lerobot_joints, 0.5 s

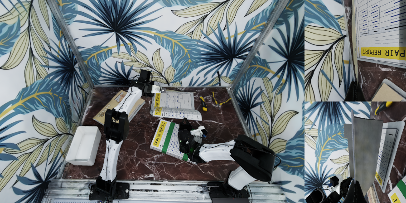R joints 53 93 32 47 62 100, 333 -110 162, 98 -17 -13, -14 -2 -99, 1. L joints -21 134 126 -37 9 84, 576 67 164, 59 -38 -71, -72 15 -68, 2. Camera -105 79 896, 62 0 -79, -1 -100 -1
{"right_j1.pos": 53.2, "right_j2.pos": 93.0, "right_j3.pos": 32.0, "right_j4.pos": 46.8, "right_j5.pos": 61.9, "right_j6.pos": 100.4, "right_grip.pos": 1, "left_j1.pos": -21.0, "left_j2.pos": 133.6, "left_j3.pos": 125.5, "left_j4.pos": -37.3, "left_j5.pos": 8.7, "left_j6.pos": 83.8, "left_grip.pos": 2}

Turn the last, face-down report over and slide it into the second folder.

{"right_j1.pos": 51.6, "right_j2.pos": 101.4, "right_j3.pos": 32.4, "right_j4.pos": 63.1, "right_j5.pos": 58.2, "right_j6.pos": 95.5, "right_grip.pos": 0, "left_j1.pos": -21.0, "left_j2.pos": 133.6, "left_j3.pos": 125.5, "left_j4.pos": -37.3, "left_j5.pos": 8.7, "left_j6.pos": 83.8, "left_grip.pos": 0}
